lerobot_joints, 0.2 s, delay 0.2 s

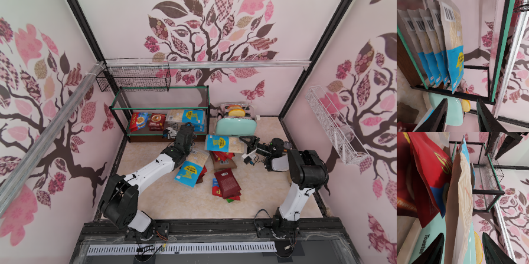R joints -3 109 40 67 -63 -95, 409 -182 154, 52 86 -1, -3 4 100, 54. L joints -34 88 61 7 -27 -95, 429 108 257, 96 -9 -28, 27 -10 96, 40. Camera -123 61 883, 64 0 -77, -2 -100 -1
{"right_j1.pos": -3.2, "right_j2.pos": 109.4, "right_j3.pos": 39.8, "right_j4.pos": 67.0, "right_j5.pos": -62.6, "right_j6.pos": -94.7, "right_grip.pos": 59, "left_j1.pos": -33.7, "left_j2.pos": 87.6, "left_j3.pos": 61.4, "left_j4.pos": 7.5, "left_j5.pos": -27.3, "left_j6.pos": -94.9, "left_grip.pos": 44}

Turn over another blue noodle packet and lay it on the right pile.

{"right_j1.pos": -2.7, "right_j2.pos": 109.3, "right_j3.pos": 38.9, "right_j4.pos": 67.6, "right_j5.pos": -61.6, "right_j6.pos": -93.9, "right_grip.pos": 59, "left_j1.pos": -33.7, "left_j2.pos": 87.6, "left_j3.pos": 61.4, "left_j4.pos": 7.5, "left_j5.pos": -27.3, "left_j6.pos": -94.9, "left_grip.pos": 44}
